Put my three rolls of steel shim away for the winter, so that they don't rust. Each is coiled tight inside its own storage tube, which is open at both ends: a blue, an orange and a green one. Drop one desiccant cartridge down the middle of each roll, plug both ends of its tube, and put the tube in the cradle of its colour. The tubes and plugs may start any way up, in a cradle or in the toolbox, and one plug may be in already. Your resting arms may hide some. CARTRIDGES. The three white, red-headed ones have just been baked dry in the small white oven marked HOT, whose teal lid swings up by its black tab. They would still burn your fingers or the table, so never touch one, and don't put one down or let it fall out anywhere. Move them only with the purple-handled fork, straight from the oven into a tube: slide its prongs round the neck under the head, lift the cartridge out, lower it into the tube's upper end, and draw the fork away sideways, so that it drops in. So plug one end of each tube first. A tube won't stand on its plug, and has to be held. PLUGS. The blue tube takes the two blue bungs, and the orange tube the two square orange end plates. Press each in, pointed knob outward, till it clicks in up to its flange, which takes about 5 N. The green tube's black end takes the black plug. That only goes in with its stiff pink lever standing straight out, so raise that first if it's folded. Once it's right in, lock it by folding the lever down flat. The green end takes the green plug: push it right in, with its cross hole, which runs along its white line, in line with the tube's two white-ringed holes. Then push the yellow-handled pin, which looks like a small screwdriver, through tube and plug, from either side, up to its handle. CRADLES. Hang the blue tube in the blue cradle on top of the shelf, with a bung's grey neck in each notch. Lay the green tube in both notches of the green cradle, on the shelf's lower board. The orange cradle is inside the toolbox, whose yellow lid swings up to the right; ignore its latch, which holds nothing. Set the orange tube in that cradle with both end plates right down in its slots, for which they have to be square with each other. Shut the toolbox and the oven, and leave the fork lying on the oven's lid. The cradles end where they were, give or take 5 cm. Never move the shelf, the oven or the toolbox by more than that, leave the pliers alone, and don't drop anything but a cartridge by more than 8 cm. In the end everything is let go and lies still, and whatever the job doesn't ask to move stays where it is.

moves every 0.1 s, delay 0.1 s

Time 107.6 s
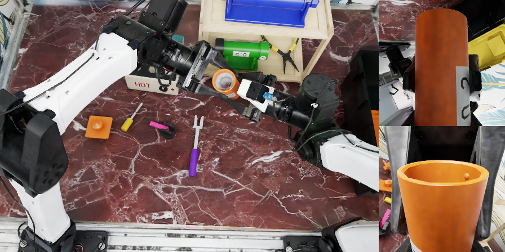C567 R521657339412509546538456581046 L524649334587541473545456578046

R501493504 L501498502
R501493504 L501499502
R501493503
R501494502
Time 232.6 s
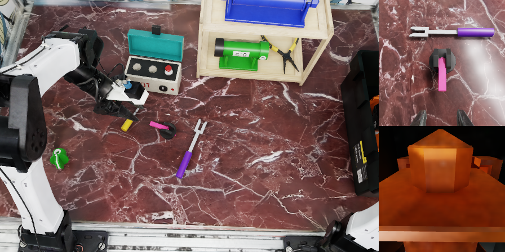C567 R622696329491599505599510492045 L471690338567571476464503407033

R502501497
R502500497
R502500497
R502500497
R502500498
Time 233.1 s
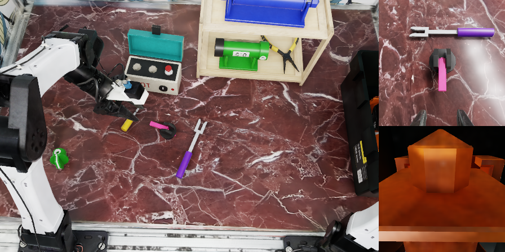C567 R622697328491599504599510492045 L471690338567571476464503407033

R501500498
hold
hold
hold
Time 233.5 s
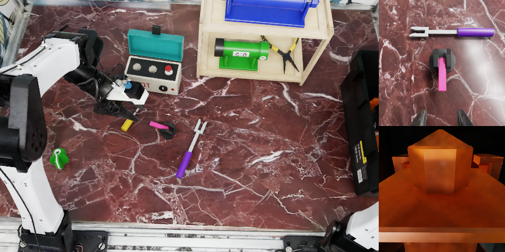C567 R623697328491600503599509492045 L471690338567571476464503407033

hold
R503500499500500499490
R505500499500500497490
R504500499
R503500500
R503500500
R503500500
R503500500
R502500500
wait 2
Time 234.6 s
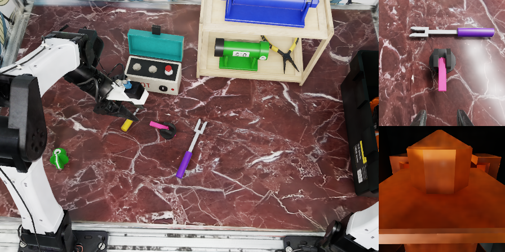C567 R623697328492600503599508492045 L471690338567571476464503407033

hold
hold
hold
hold
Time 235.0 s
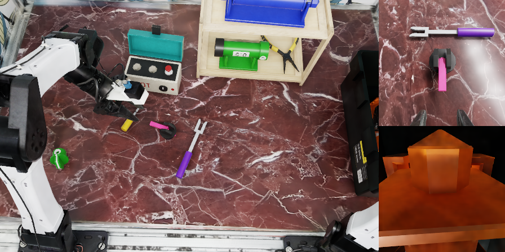C567 R624697328494600503600506492045 L471690338567571476464503407033

R498499499
R498499499
R498498499
R499499500
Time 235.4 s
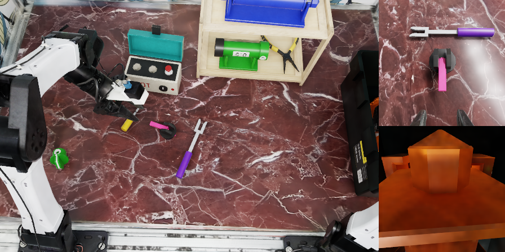C567 R624697328494600503600506492045 L471690338567571476464503407033

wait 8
R499501500
R499502499499500501490
R499504499498500502490
R499505499
R499506498497500502490
R499506499497500502490
R499506499497500501490
R499506499497500501490
R500506498
R500506498
R500506498
R500504498
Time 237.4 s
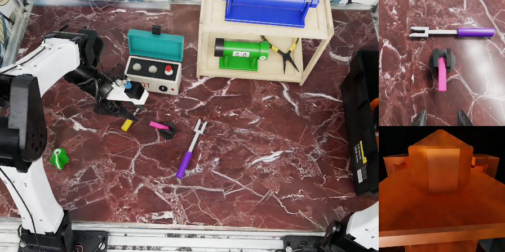C567 R624698328493600502599507492045 L471690338567571476464503407033

R500503498
R500501498
R500501498
R500501498
R500501498
R500501498
R500501498
R500501498
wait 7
R499501499500500498490
R499501499500500495490
R499501499499500493490
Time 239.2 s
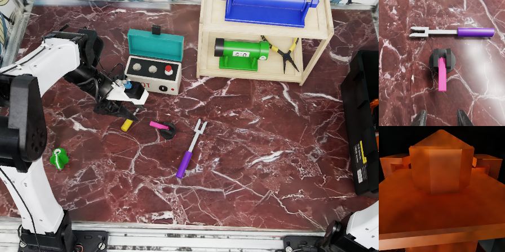C567 R624699328493600501599507492045 L471690338567571476464503407033

R499500499500500491490
R498498499501500491490
R498498499501500490490
R498498499501500493490
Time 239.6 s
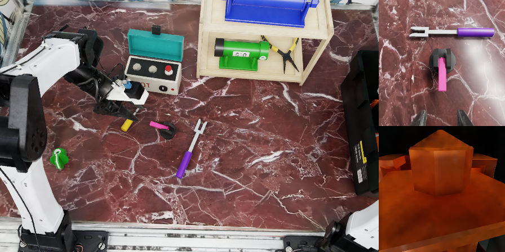C567 R624699328502600499600498491045 L471690338567571476464503407033

R497498499501500496490
R497498499
R496498500
R496498500
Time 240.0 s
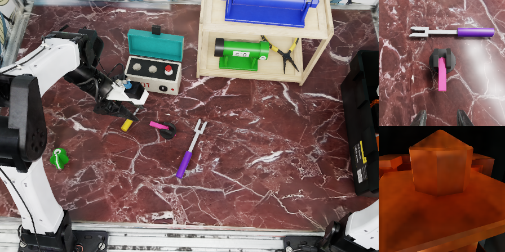C567 R625699328506600499599494491045 L471690338567571476464503407033

R496498500
R497498500
R497498501
R498498501
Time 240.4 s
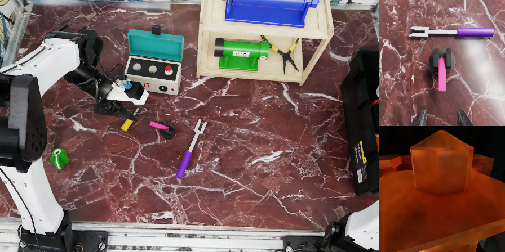C567 R624699327507600499599493491045 L471690338567571476464503407033

R498499501
R498499502
R499499502
R499499502
R499499502
R499499502
R499499502
R499499502
R499499502
R499499502
R500499502
R500499502
R500499502
R500499502
R501499502
R501499502
R500501502
R500502502500499501490
R500502502
R500502502
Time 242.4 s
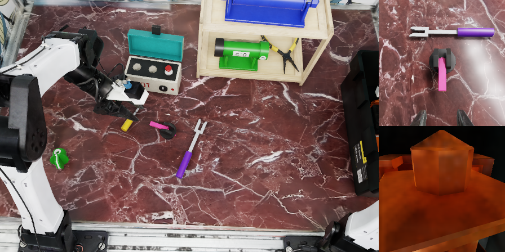C567 R624699327506600499599494491045 L471690338567571476464503407033

R498501502501500502490
R497500503
R496500503501500503490
R496500502
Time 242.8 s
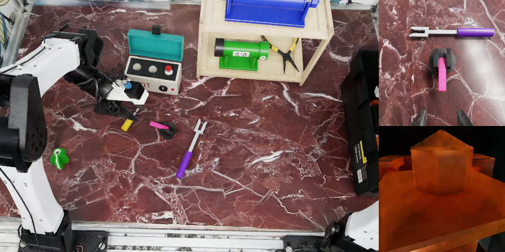C567 R623699327505600500600495492045 L471690338567571476464503407033

R498500502
hold
R500502502
R500504501500500501490
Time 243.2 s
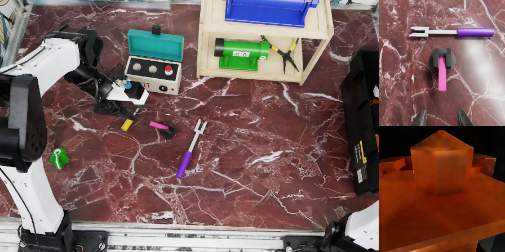C567 R622699327503600500600497492045 L471690338567571476464503407033

R501505501
R501507502
R502509501
R503511501
R504512501501500500490
R504514501
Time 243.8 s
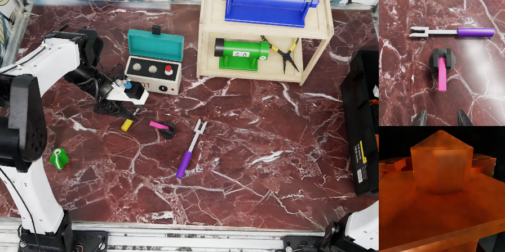C567 R622699328502600501600498492045 L471690338567571476464503407033

R504513501
R504512501
R504512501
R504512501
R504512501
R504512501
R504512501
R504511501
R502492499500501501490
R501473498500501503490
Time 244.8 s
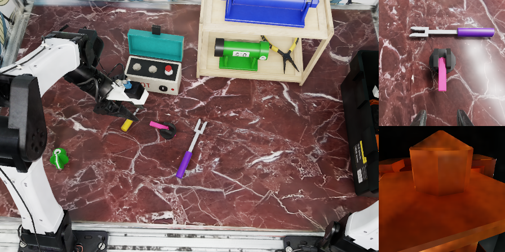C567 R622700328502600501600498492045 L471690338567571476464503407033

R500454499500500502490
R500438499
R504436499500500495490
R506440496500501492490
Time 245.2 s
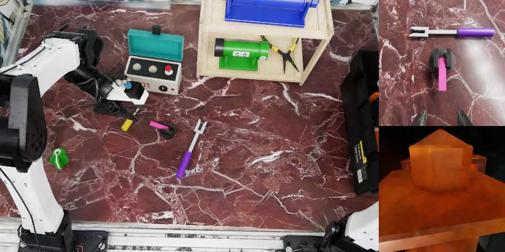C567 R620689329498600502600502493045 L471690338567571476464503407033

R505449492498501491490
R506453491497502490490
R504455491497504488490
R502456491497506487490
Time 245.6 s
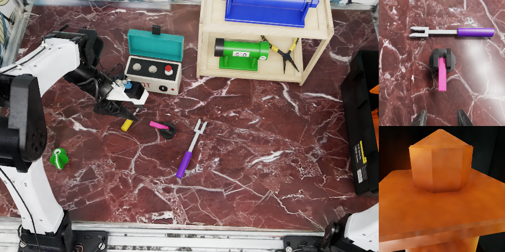C567 R619674329501600502600499495045 L471690338567571476464503407033

R494461489498508485490
R488465487498510485490
R479474489500509485490
R475480492502507486490
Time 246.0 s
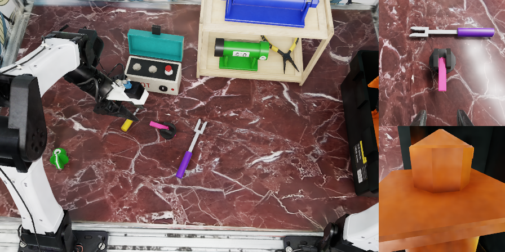C567 R612665328507600499600493494045 L471690338567571476464503407033

R473486496504506486490
R474498497504505487490
R476507500503505488490
R478513504504505488490
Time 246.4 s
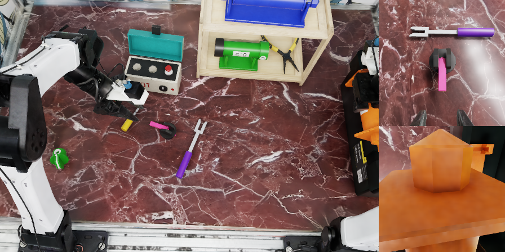C567 R597663326513599499599487496045 L471690338567571476464503407033

R492507509506506488490
R495511512508505488490
R495516514508505487490
R490524513507503486490
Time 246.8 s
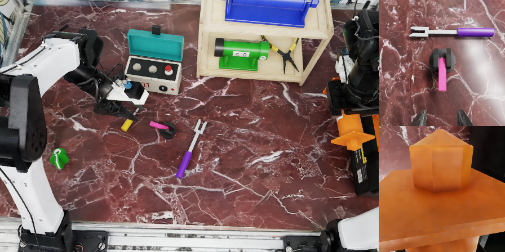C567 R587669325517599497599483498045 L471690338567571476464503407033

R494516514507503488490
R498520516508504487490
R500526516507504485490
R497536514505503483490
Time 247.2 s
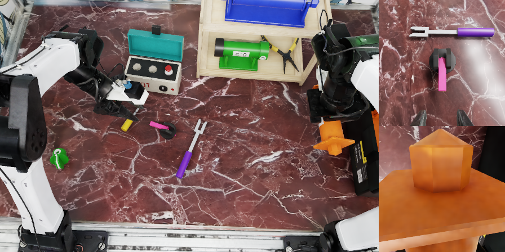C567 R581676325522598499598478500045 L471690338567571476464503407033

R500526514505503486490
R504526514507503486490
R507526514509503485490
R506531511508502484490
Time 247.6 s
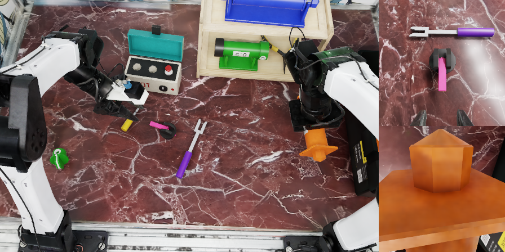C567 R576687325529596497596471502045 L471690338567571476464503407033

R506524512507502486490
R509518514508503488490
R511514516509503489490
R512515513508503489490
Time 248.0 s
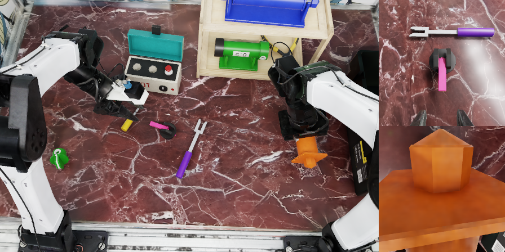C567 R574696324534594497594466502045 L471690338567571476464503407033

R511513511507502490490
R511510512506502491490
R512507513507502491490
R512507513506502491490
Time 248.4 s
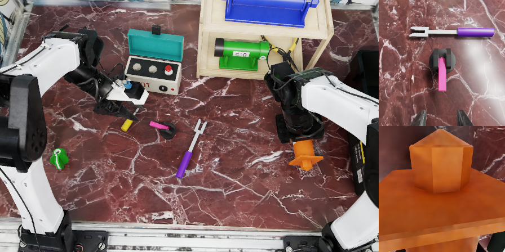C567 R574700325536593497593464501045 L471690338567571476464503407033

R513508511506502491490
R513508510505501491490
R513507509505501491490
R513504510505501491490
